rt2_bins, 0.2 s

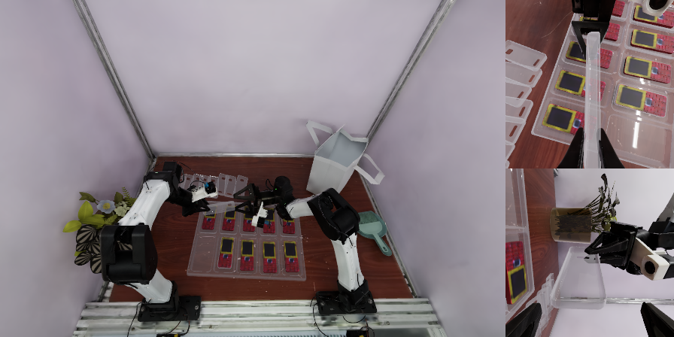R 326 77 163, -18 98 0, -3 -1 100, 94. L 306 195 167, 9 -63 -77, -99 -17 2, 12. Camera -127 56 903, 65 -5 -76, -4 -100 3

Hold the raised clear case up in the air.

0 127 133 129 129 128 129 1 128 128 127 127 129 127 236
